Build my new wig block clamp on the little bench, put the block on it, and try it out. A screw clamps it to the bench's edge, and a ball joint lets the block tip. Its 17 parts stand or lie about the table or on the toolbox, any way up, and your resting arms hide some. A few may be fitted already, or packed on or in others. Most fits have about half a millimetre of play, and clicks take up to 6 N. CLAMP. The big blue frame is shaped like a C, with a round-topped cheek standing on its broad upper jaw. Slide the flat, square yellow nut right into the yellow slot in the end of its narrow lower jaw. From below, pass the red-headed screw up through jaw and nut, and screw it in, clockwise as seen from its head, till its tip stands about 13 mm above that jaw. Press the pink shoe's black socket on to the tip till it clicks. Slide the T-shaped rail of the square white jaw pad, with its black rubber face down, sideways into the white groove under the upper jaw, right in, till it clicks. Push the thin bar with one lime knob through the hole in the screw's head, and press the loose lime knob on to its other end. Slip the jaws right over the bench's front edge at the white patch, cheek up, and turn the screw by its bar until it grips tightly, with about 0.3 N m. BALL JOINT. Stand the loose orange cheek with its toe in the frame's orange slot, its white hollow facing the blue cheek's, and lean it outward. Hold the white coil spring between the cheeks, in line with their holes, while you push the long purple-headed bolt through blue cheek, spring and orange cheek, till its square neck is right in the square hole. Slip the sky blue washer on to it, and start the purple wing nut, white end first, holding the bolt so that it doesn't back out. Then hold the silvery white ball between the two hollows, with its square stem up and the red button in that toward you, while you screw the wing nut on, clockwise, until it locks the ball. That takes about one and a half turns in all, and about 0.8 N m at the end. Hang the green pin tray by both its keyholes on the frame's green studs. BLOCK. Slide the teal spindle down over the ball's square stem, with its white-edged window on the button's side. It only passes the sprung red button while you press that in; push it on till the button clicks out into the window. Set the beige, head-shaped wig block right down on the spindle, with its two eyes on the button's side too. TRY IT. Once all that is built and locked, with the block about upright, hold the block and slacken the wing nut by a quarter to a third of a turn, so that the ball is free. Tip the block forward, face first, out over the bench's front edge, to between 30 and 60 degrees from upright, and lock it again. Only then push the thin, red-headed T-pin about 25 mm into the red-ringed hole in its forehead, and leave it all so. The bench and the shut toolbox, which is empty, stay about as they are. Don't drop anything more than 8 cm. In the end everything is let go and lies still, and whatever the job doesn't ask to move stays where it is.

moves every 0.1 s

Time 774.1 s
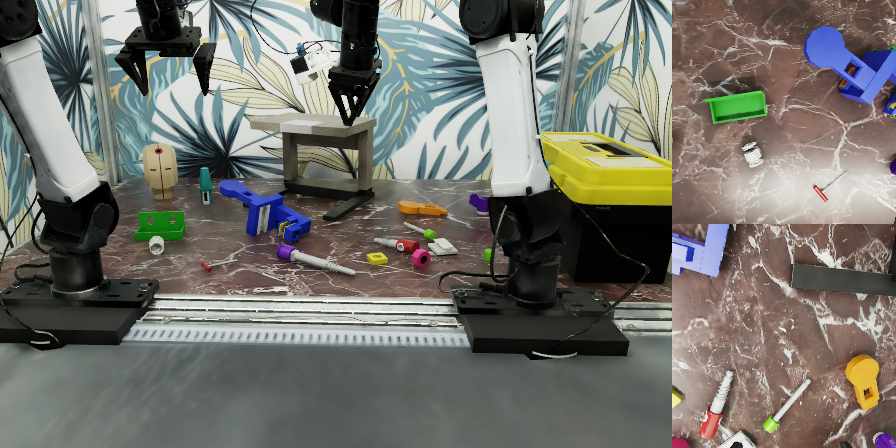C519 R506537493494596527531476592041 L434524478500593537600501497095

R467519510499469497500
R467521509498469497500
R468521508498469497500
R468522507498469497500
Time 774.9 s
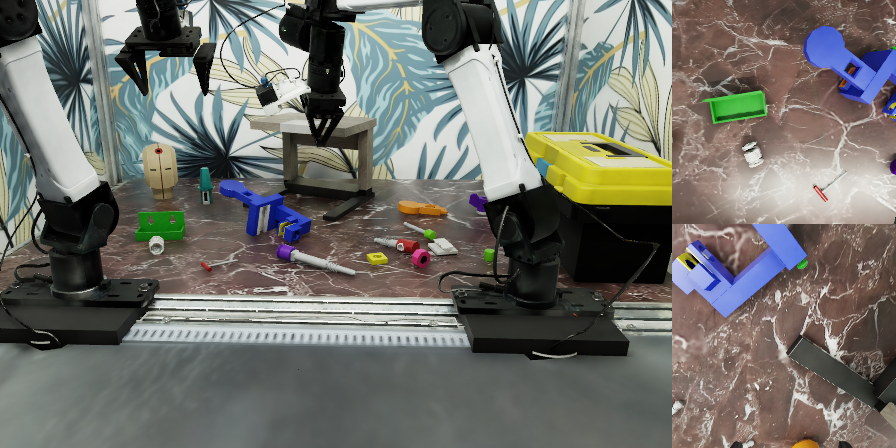C519 R490548498490597522476476594041 L434524478500593537600501497095

R468527503498468498500
R469528501498469498500
R469528501498469498500
R470528500498470499500
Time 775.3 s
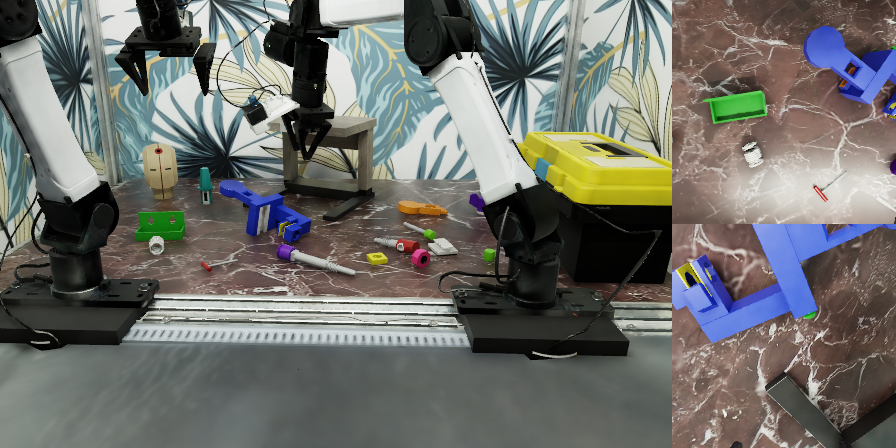C519 R482554499489597520451477584041 L434524478500593537600501497095

R474526499498473499500
R478523498498476499500
R483517498498483500500
R485516497497485501500
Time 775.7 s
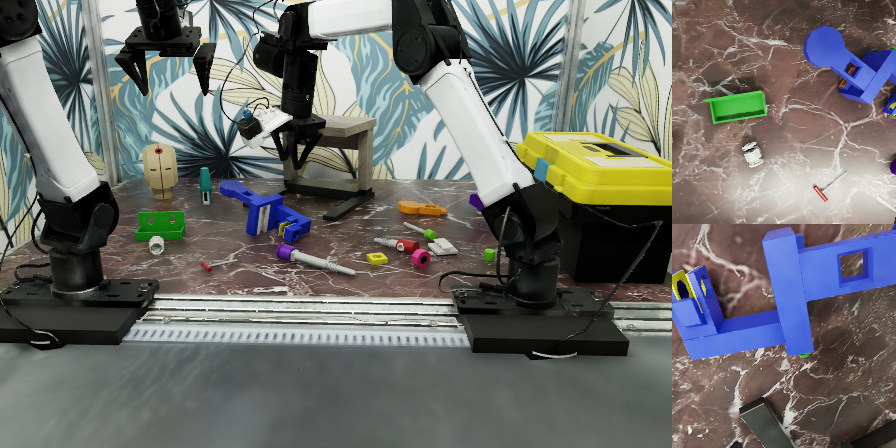C519 R478558500487597519435477573041 L434524478500593537600501497095

R486516497497487501500
R486518497496487500500
R486519496496487500500
R486519495496488500500
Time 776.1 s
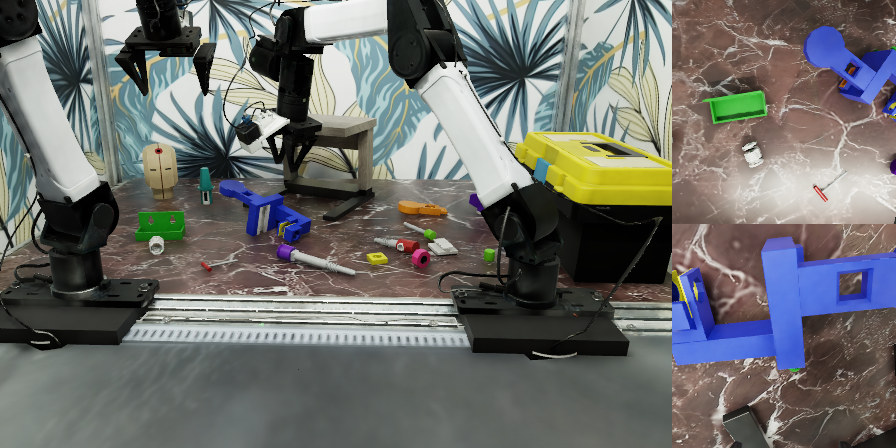C519 R475560500486597518429477566041 L434524478500593537600501497095

R488519494496488500500
R489517495496490500500
R491515496496492501500
R492514496495494501500
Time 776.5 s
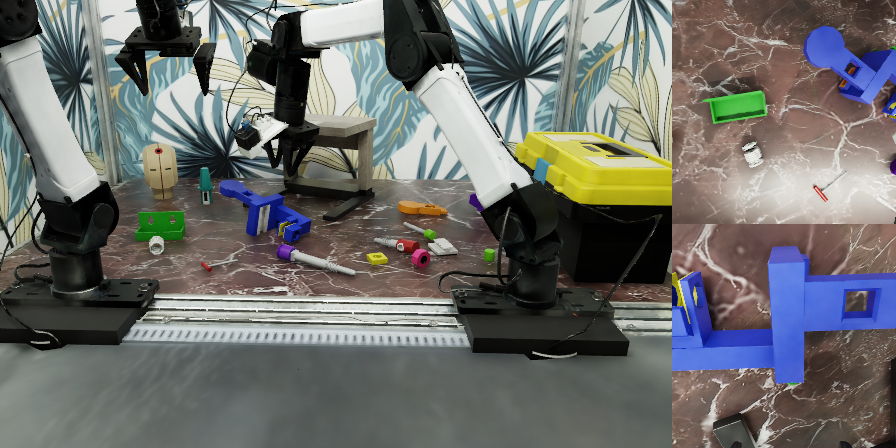C519 R474562500486597518425478562041 L434524478500593537600501497095

R493512496495495501500
R494512495495496501500
R495513494495496500500
R497512494495497500500
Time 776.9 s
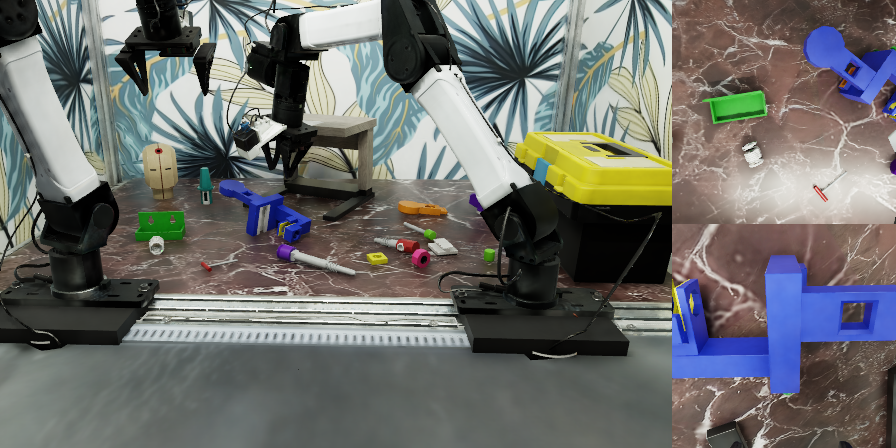C519 R473563500485597516423478560041 L434524478500593537600501497095

R498509496496498500500
R499504497
hold
R500498501
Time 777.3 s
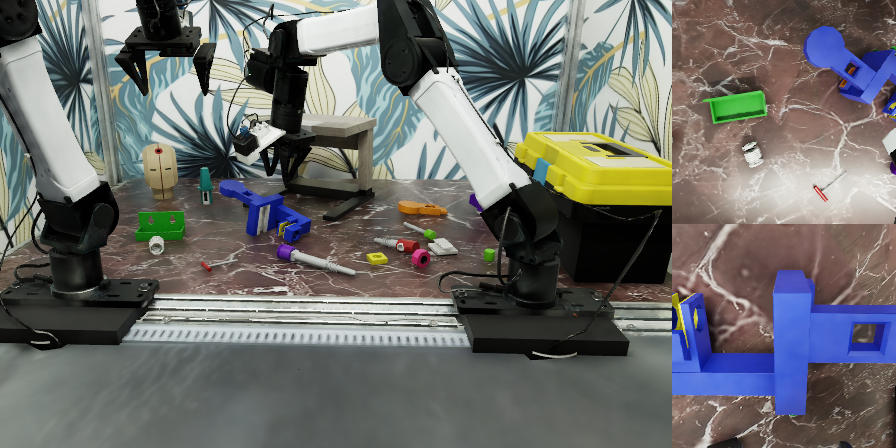C519 R472565498484598513422480559041 L434524478500593537600501497095

R501498502
R501498501
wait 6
R497510504502501500500
R494518507503501501500
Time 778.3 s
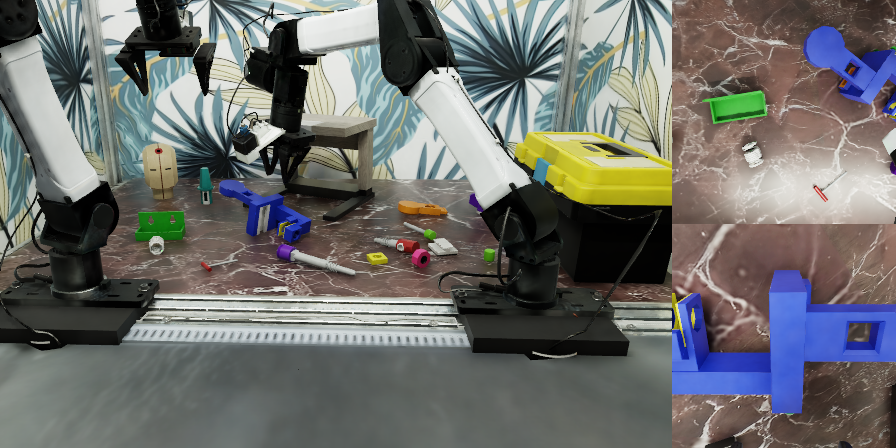C519 R472565499484598513422479559041 L434524478500593537600501497095

R493524508503501501500
R491524509504501502500
R492519509504501502500
R494518507503501500500
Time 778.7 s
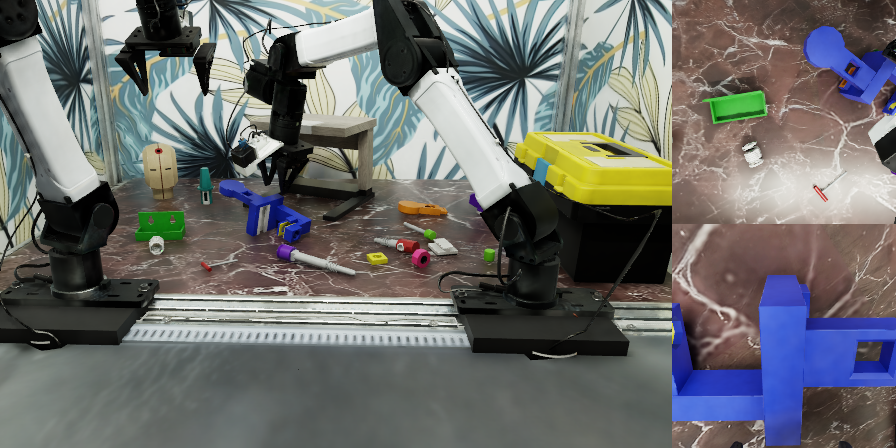C519 R470570500482597514423477559041 L434524478500593537600501497095

R497517504
R499517502500501498500
R500517500
R500516500
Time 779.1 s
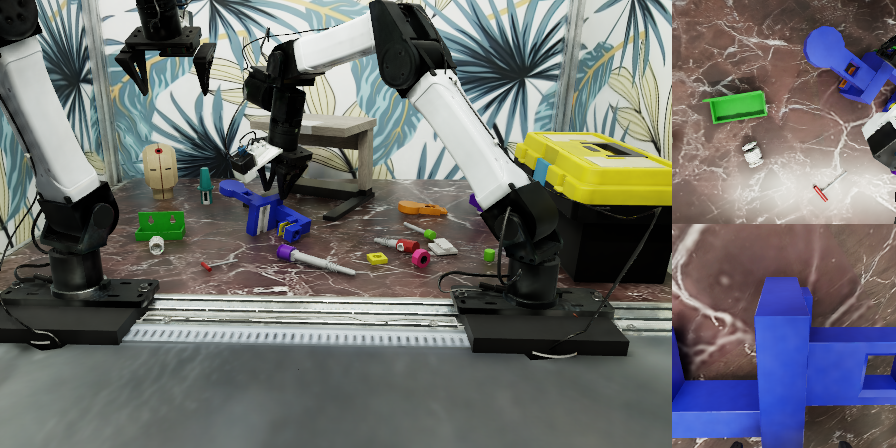C519 R470574500483597515423477559041 L434524478500593537600501497095

R500515500500501498500
R501516500
R500514500
R500512500
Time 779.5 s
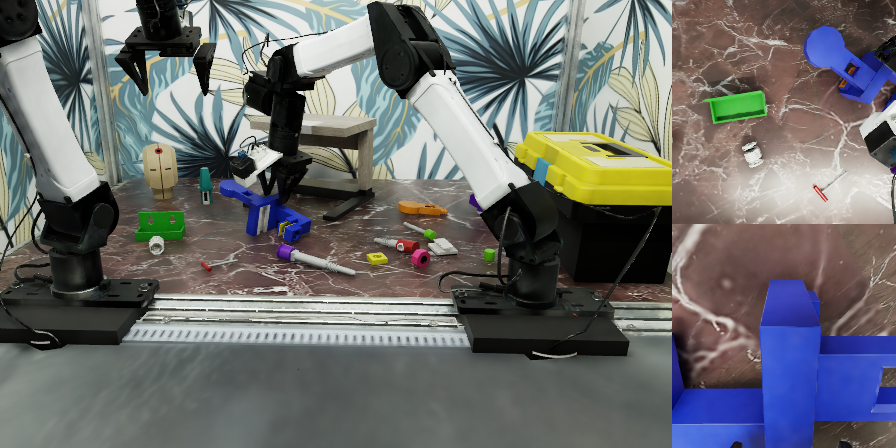C519 R470575500483598514423478559041 L434524478500593537600501497095

R500510500
R500509500
R501509500
R501509500
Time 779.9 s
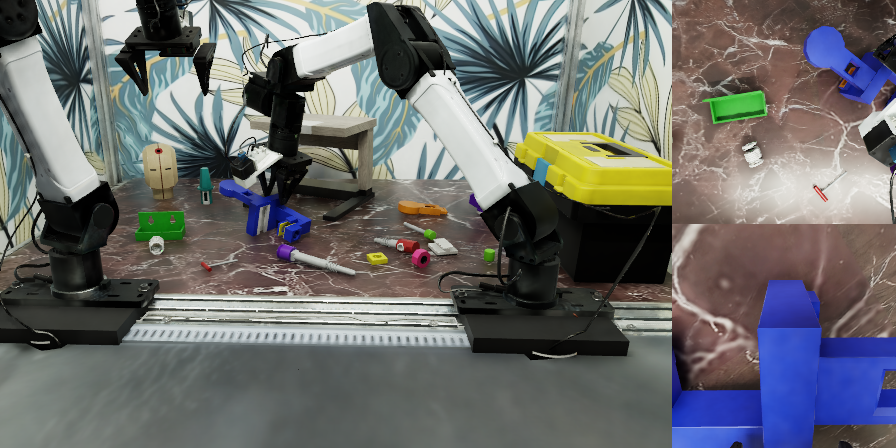C519 R470576500483597514423478559041 L434524478500593537600501497095

R501508499
R500505500
R499502500
hold
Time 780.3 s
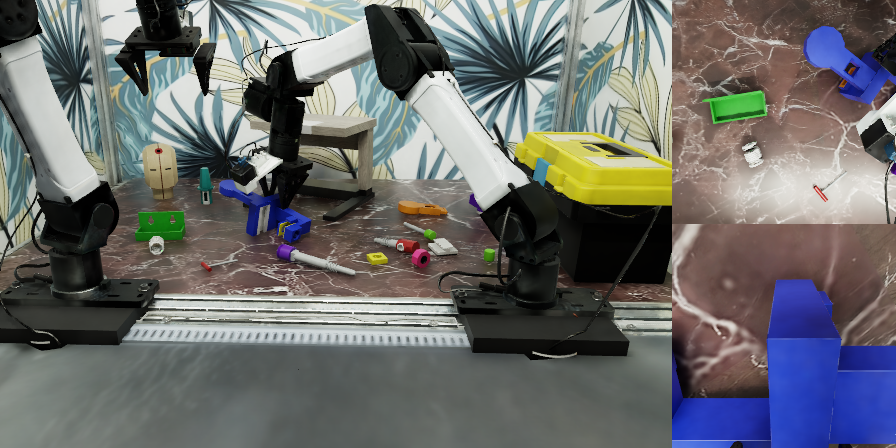C519 R470578501485598515423479560041 L434524478500593537600501497095

hold
hold
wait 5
R500499500499500500460
R499499500499500500460
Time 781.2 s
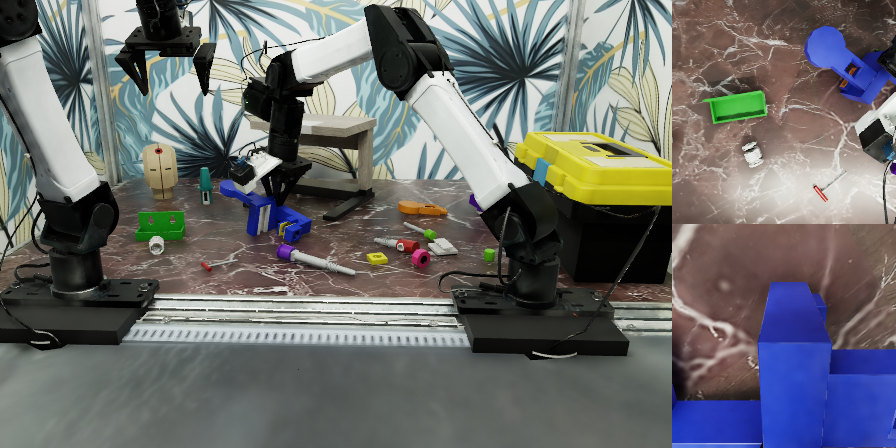C519 R470578501484598515423478560017 L434524478500593537600501497095

R500499500499500500484
R500499499500500500484
R500499499500500500483
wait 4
R503490497498500499490
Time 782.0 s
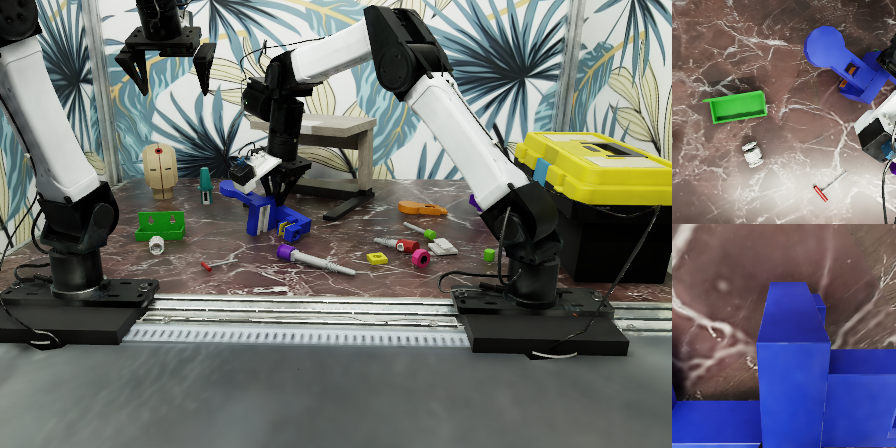C519 R470578501485598515423479560018 L434524478500593537600501497095

R507480494496501498490
R507471494495505500490
R505464496496509503490
R506468496495515506490
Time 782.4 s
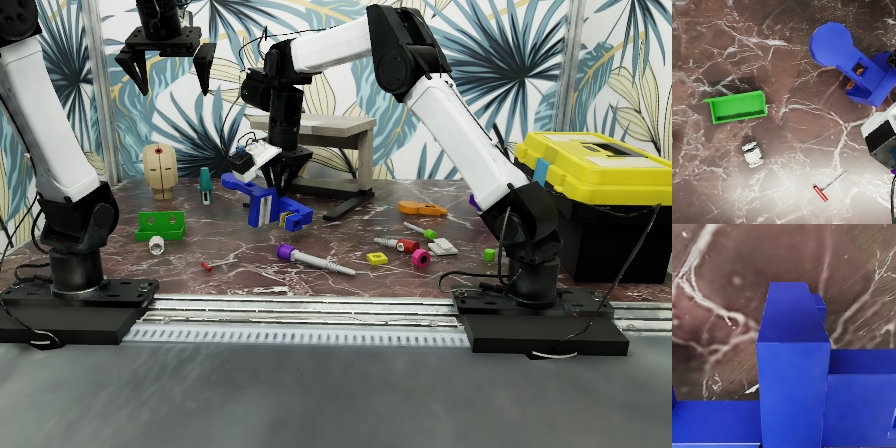C519 R471573499487598512425482564018 L434524478500593537600501497095

R507473496494520508490
R509473494492524509490
R511470492492526510490
R513465492492527510490
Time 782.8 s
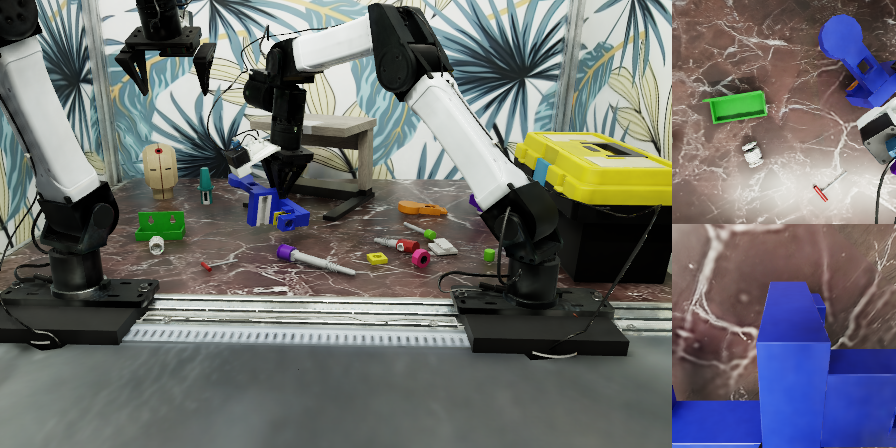C519 R473573497487599506441487580018 L434524478500593537600501497095

R513461491492527510490
R511460491492527511490
R511463490491527511490
R512466488491527510490
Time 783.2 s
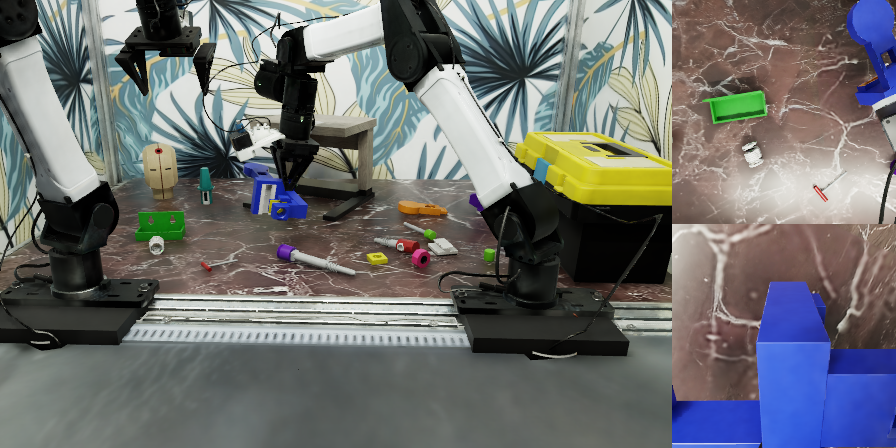C519 R477568495484599502464492593018 L434524478500593537600501497095

R511467488490528509490
R511467488490528509490
R510466488490528509490
R511466488490527509490
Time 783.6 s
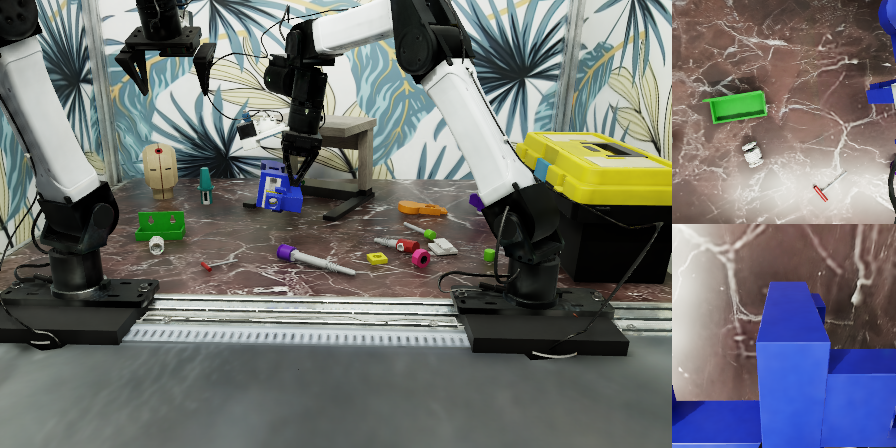C519 R480566491482598497489501599018 L434524478500593537600501497095

R510466487490527509490
R510466487490527509490
R510467486490527509490
R509467486490527509490
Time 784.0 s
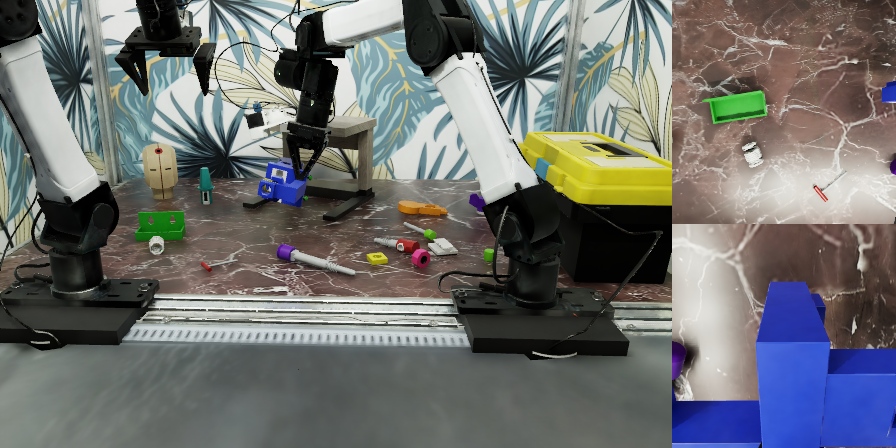C519 R484562488480598492515511598018 L434524478500593537600501497095

R509468486490527509490
R508468487489527508490
R508468487489527508490
R502472487489527508490
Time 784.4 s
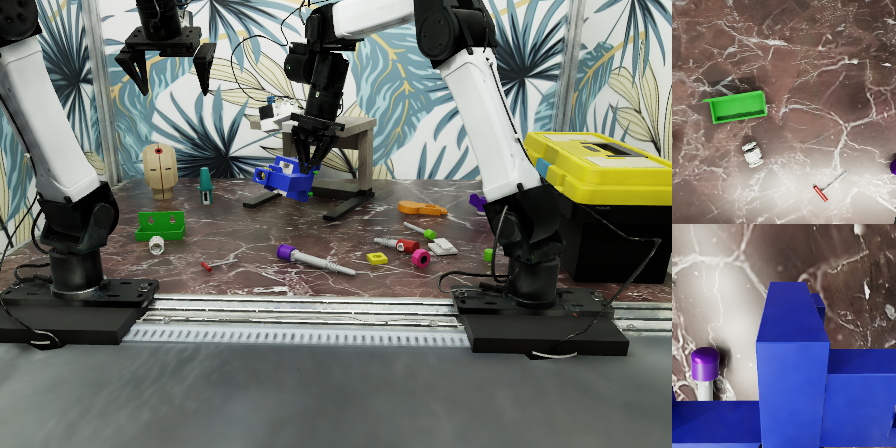C519 R487559485476596488540521589018 L434524478500593537600501497095

R497476486489526508490
R493480486489526508490
R490482487489526508490
R490482488489526507490
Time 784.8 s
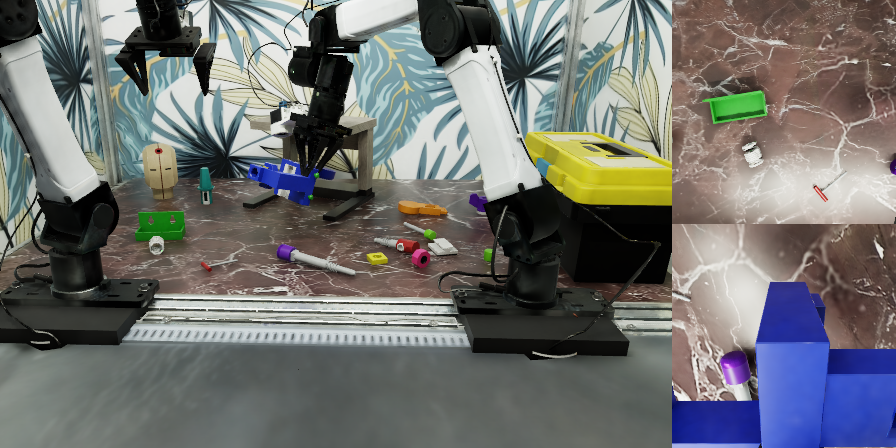C519 R487560481475595482562530572018 L434524478500593537600501497095

R487480490490526508490
R485480490490525508490
R485480489490525508490
R485480489489525507490
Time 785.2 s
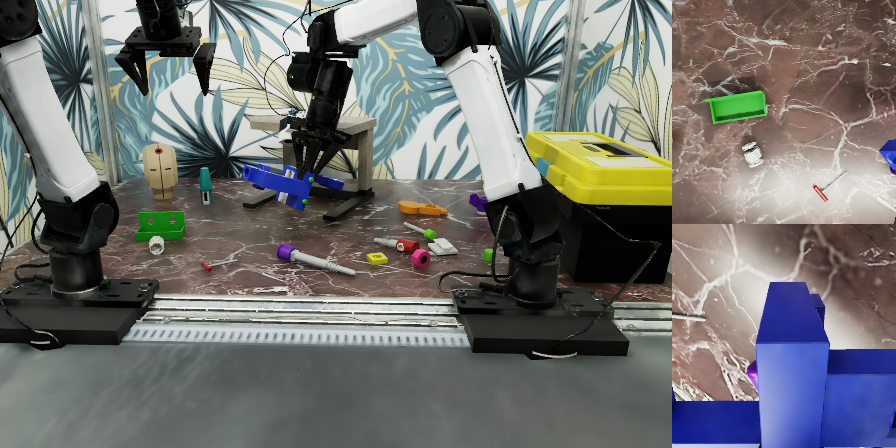C519 R486561478472593478579536550018 L434524478500593537600501497095

R485480489489525507490
R485480489489524507490
R485481489489524507490
R487479492493517507490
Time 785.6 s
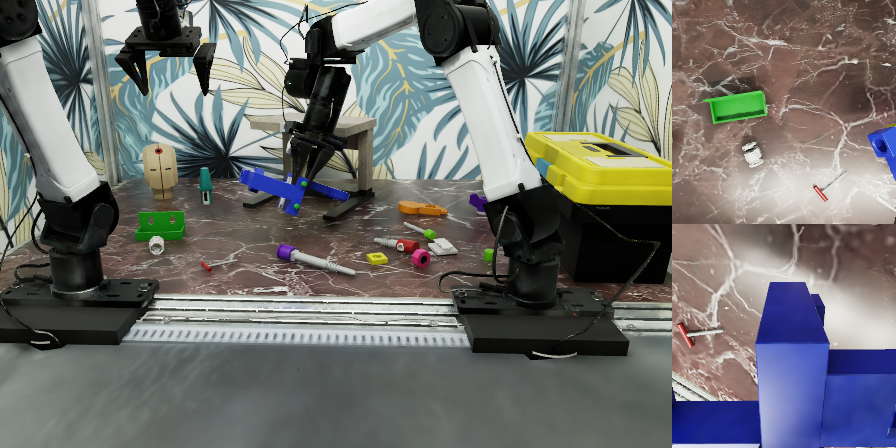C519 R484563475469591473589538524018 L434524478500593537600501497095

R488477493494516507490
R488477494495516507490
R488478494495514507490
R489478492494515507490
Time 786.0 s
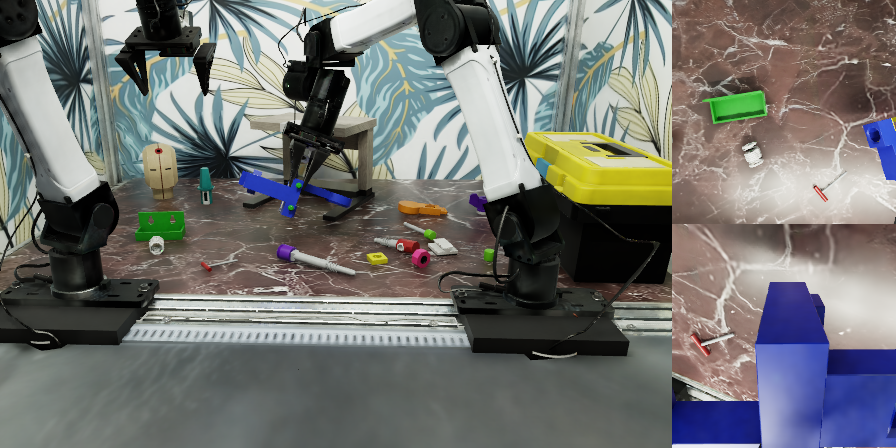C519 R482563473467590471593536507018 L434524478500593537600501497095

R488478492493516507490
R489479492494514507490
R490478495497510507490
R491477497500505508490
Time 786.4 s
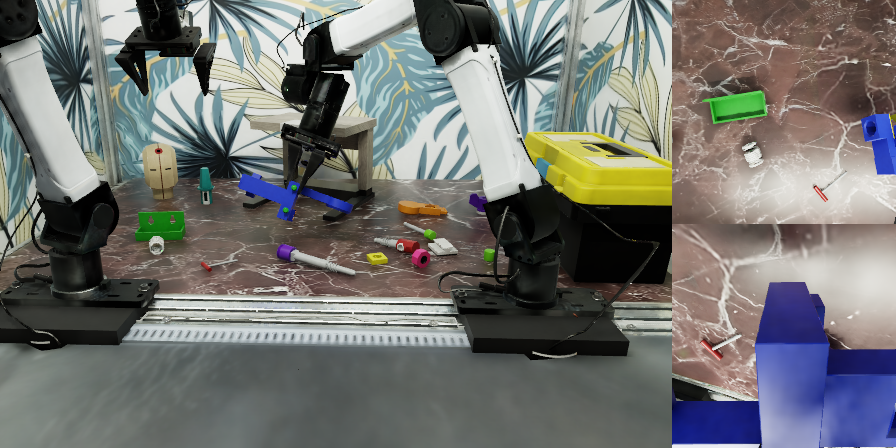C519 R481564471465588469594534491018 L434524478500593537600501497095

R492476499502502509490
R493476499503500509490
R493476499503500509490
R494476499503499509490
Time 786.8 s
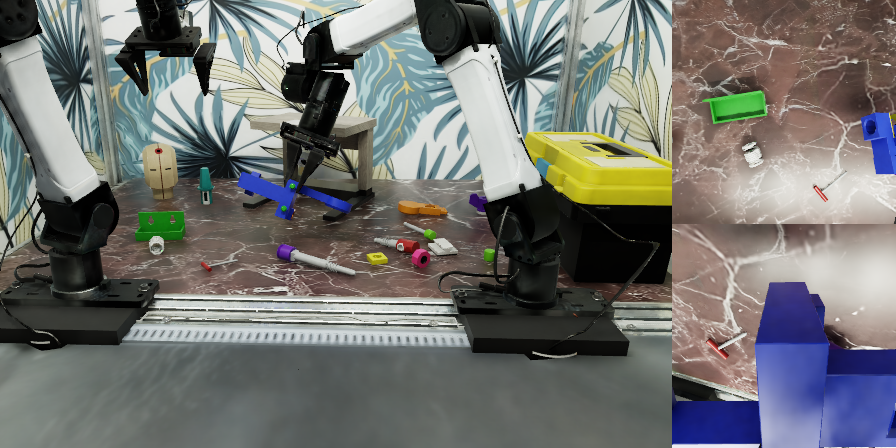C519 R481562471463588469593535489018 L434524478500593537600501497095

R494479500503499508490
R496486500502499506490
R498495501501499503490
hold
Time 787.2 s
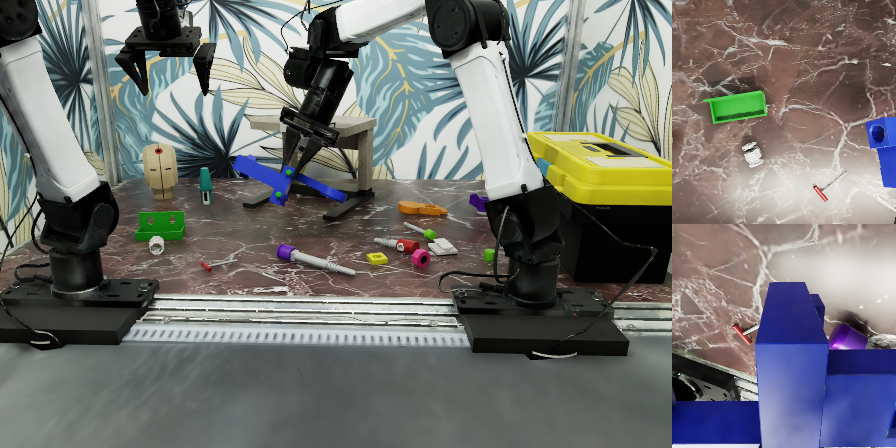C519 R479557471458586471590541490018 L434524478500593537600501497095

R500503501
R500503501
R500503501
R500503501
R501503501
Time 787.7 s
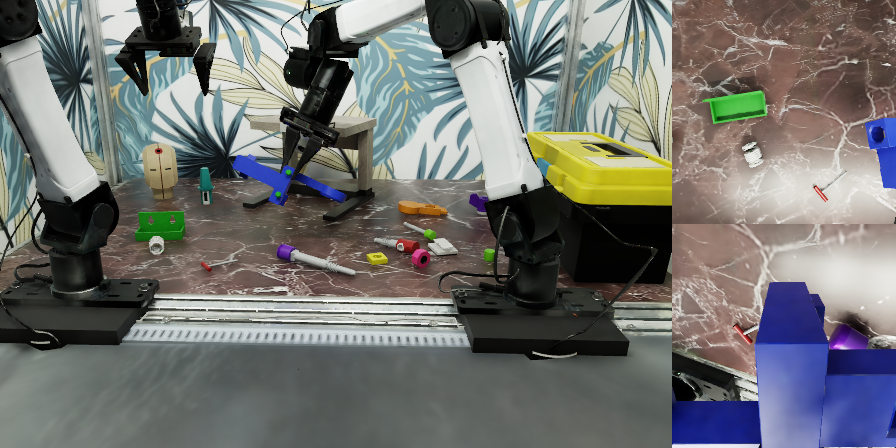C519 R479557471457586471590542491018 L434524478500593537600501497095

R501503501
R500503501
R500503501
R500503501
R499504498495507498490
R497504494491513497490
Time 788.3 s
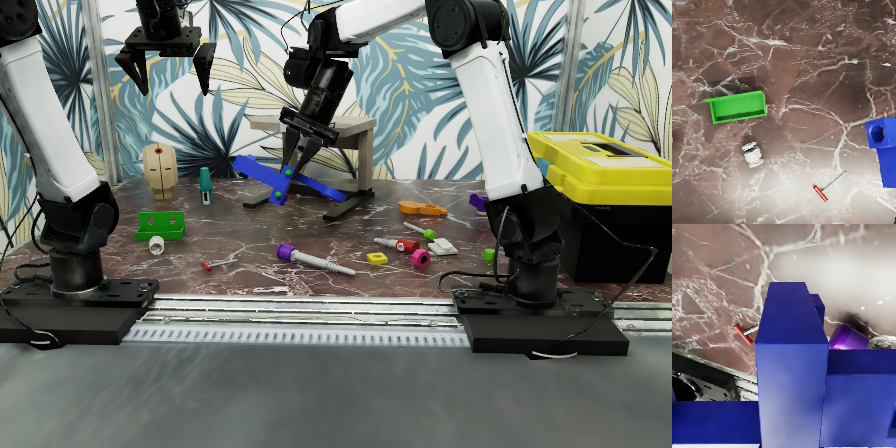C519 R479557471457586471590542491018 L434524478500593537600501497095

R495505491486519495490
R494504489483522495490
R493502487482523494490
R493503486482523494490
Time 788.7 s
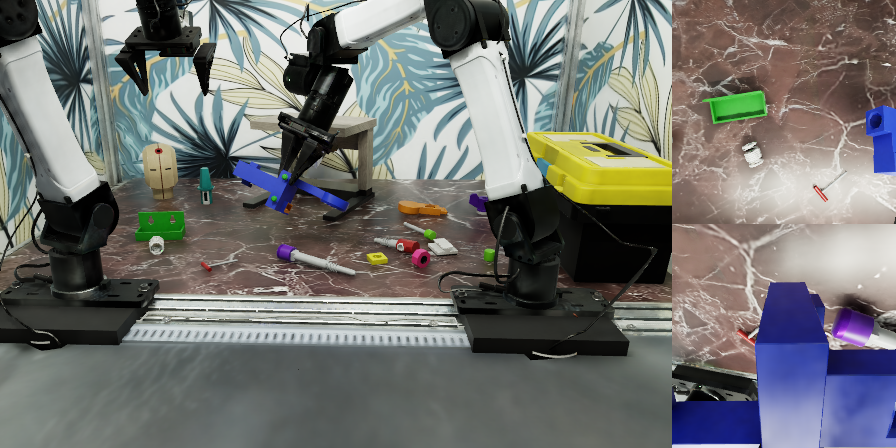C519 R478559468456584468588534467018 L434524478500593537600501497095

R494501489486517495490 L502503497501506505500
R496500492491511497490 L504505494502512511500
R497498495495506499490 L505508492503517515500
R498498496497504499490 L503508491504518518500
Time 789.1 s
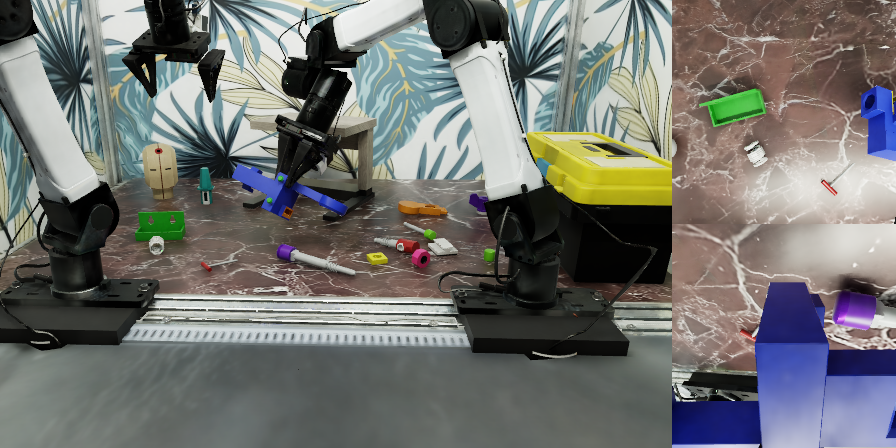C519 R478560467455583466585528456018 L437525476499593537599507486095

R498498496497503499490 L501506492506518518500
R499498496497502499490 L500503492507519518500
R499498496 L499502493508519518460
R500499497 L499502494508519518460
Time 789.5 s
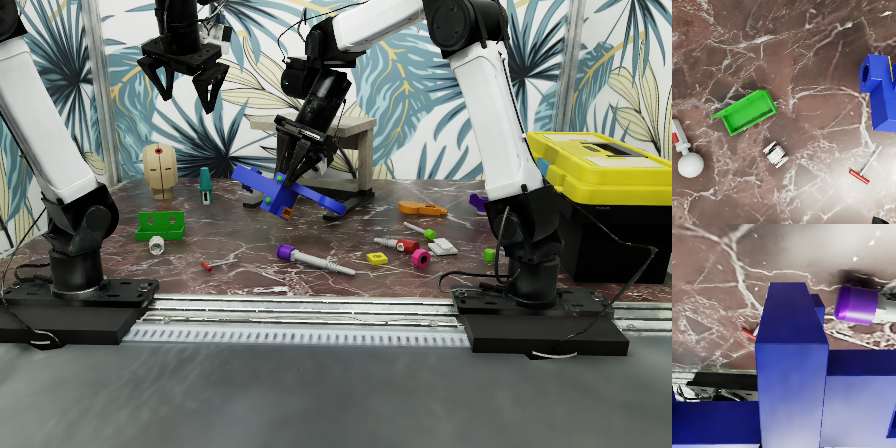C519 R477559466455582466584527453018 L441528472492590542589526463065

R500499498 L499502494509519518465
L499501495509518518484
L500500496510518517492
L500498497510518517500
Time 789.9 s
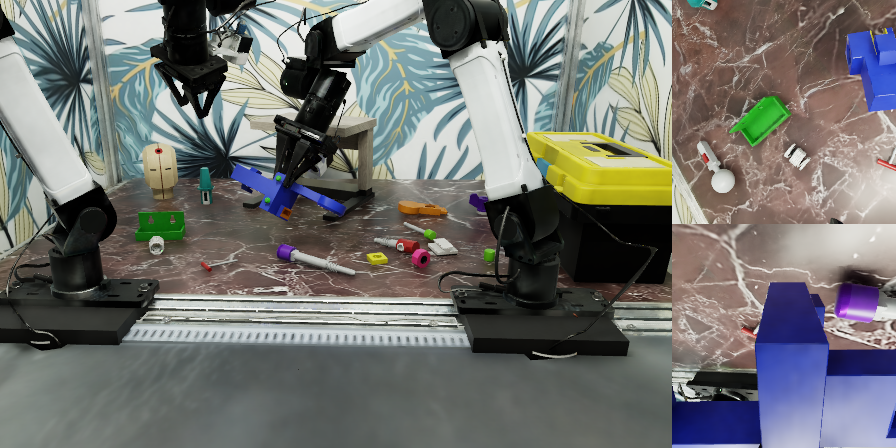C519 R477559466455582466584527453018 L444529468487586550574541447040

L500498496510518517500
L500497496511519516500
L501498497512519516500
L502498498512518516500
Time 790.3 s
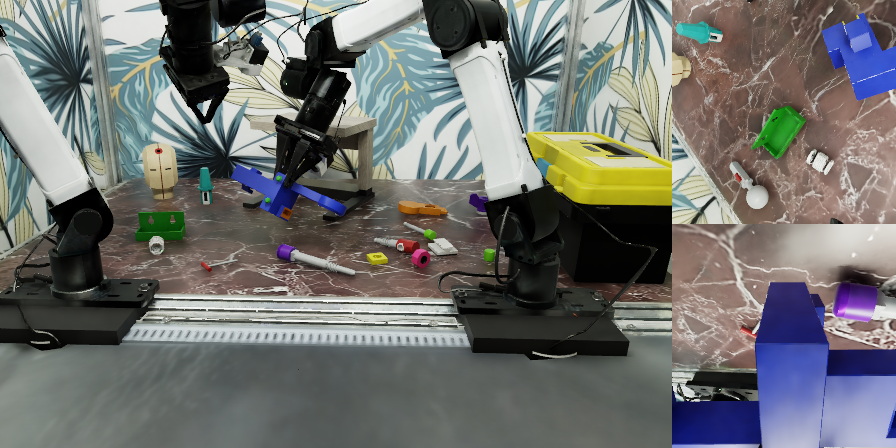C519 R477559466455582465584526453018 L447530466488580559553555436040

L506502501512517517500
L510508503512517517500
L511513503512517518500
L513515503513517518500
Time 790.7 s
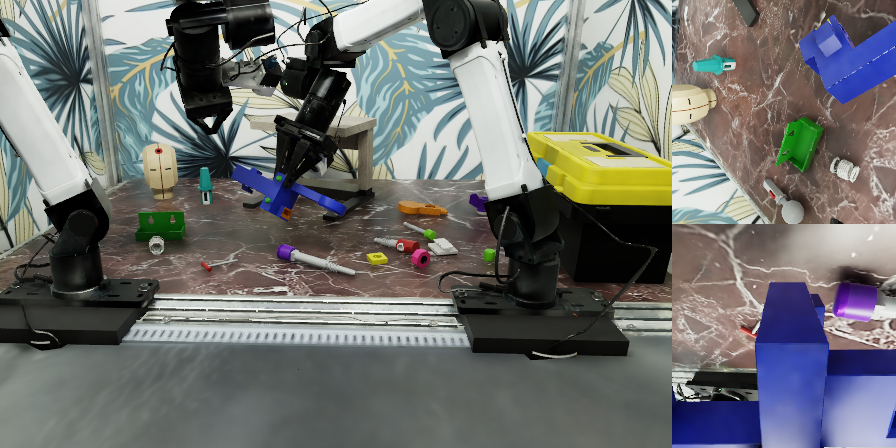C519 R477559466455582465584526453018 L451534464488573568530568433040

L514513502513517518500
L515512501514517517500
L514511500514517517500
L513511499514517517500
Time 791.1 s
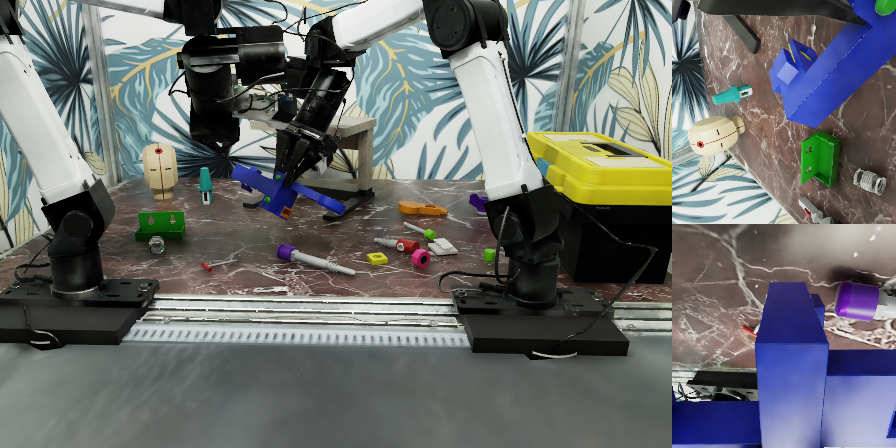C519 R477559466455582466584527453018 L456540462491564576504577436040

L512511498515517516500
L512511497515517516500
L511510496516517516500
L511508496516516516500
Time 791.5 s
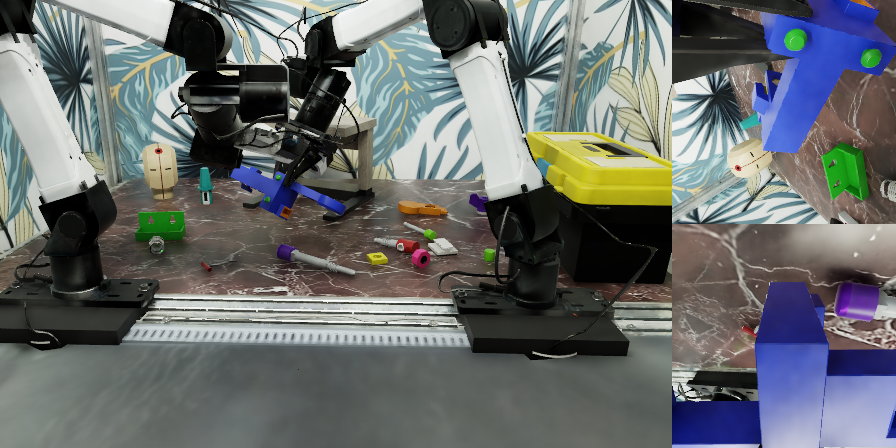C519 R477559466455582466584527453018 L460545459496556583482581445040

L511508494516516515500
L511508493516516513500
L507504496513512509500
L503502506510507506500
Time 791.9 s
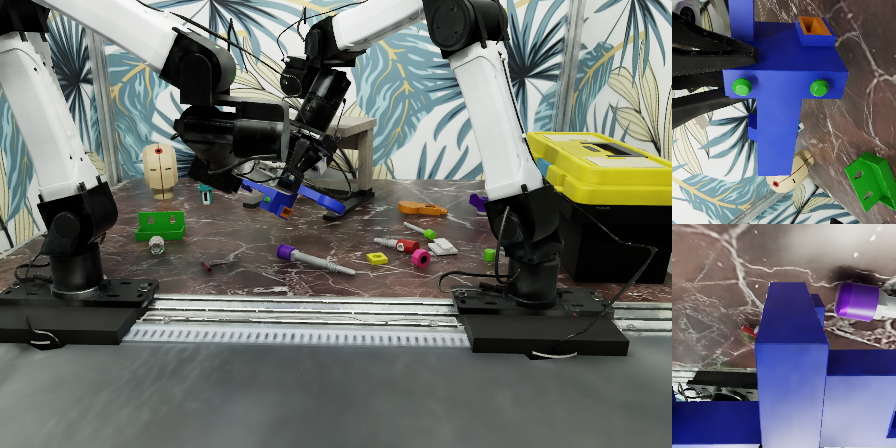C519 R477559466455582466584527453018 L463550456505545589461583460040

L501500513508503504500
L500501515506502503500
L499500514506502502500
L499498512505502502500
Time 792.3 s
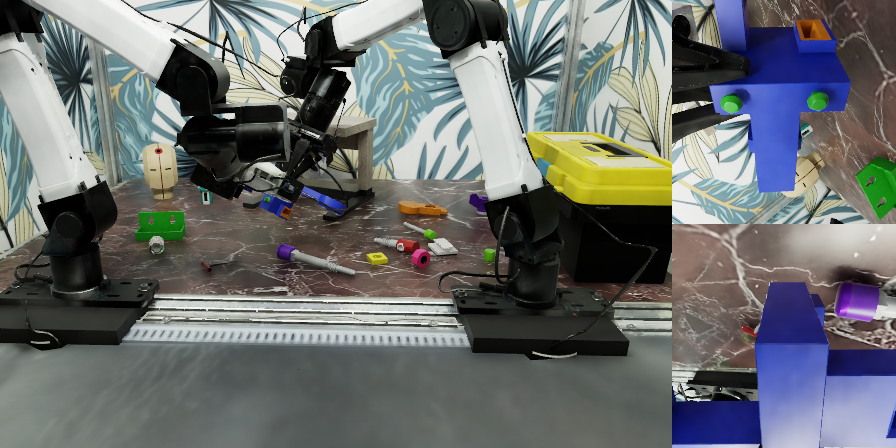C519 R477559466455582466584527453018 L464552458505543590457582463040

L499499511505502502500
L499499512505501502500
L498499512505501502500
L499497509504500501500
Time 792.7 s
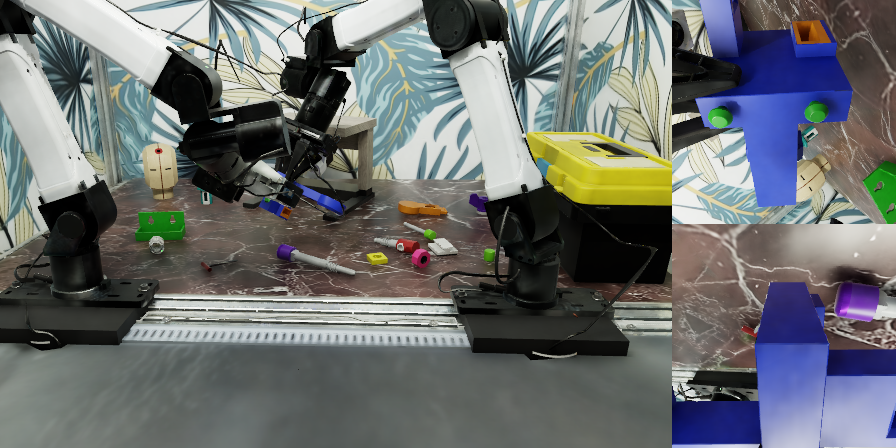C519 R477559466455582466584527453018 L464553461506542590454582465040

L499496506504500500500
L498495504504500500500
L497496504504499500500
L495496504504499500500
